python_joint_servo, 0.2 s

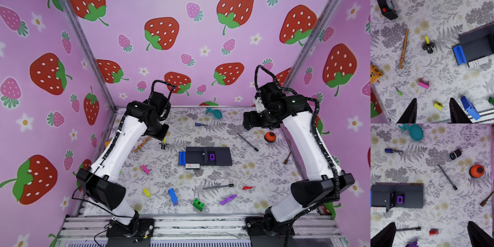R joints 13 93 112 -83 6 11, 349 -245 308, 45 1 -90, 0 -100 -1, 92. L joints -24 94 106 -83 -7 0, 324 184 272, 35 -2 -94, -37 -92 -11, 41. Camera -123 66 883, 64 0 -77, -1 -100 0
right.servo_j([0.230, 1.621, 1.954, -1.446, 0.098, 0.199])
right.gripper.move(0.092)
left.servo_j([-0.422, 1.641, 1.856, -1.448, -0.129, 0.001])
left.gripper.move(0.041)

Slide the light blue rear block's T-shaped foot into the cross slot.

left.servo_j([-0.505, 1.588, 1.771, -1.416, -0.164, 0.168])
